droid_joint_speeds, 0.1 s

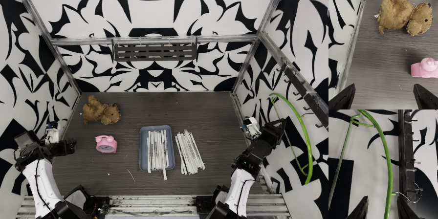R joints -38 47 24 39 14 -107, 225 -527 338, 59 -76 27, 3 35 94, 40. L joints 42 51 48 -47 24 28, 229 412 187, 69 6 -72, 9 -100 1, 83. Camera -144 -61 894, 63 0 -78, 0 -100 -1

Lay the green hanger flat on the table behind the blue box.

[0.04, -0.02, 0.00, -0.04, 0.05, 0.00, 0.53, 0.00, 0.00, 0.00, 0.00, 0.00, 0.00, 0.00]
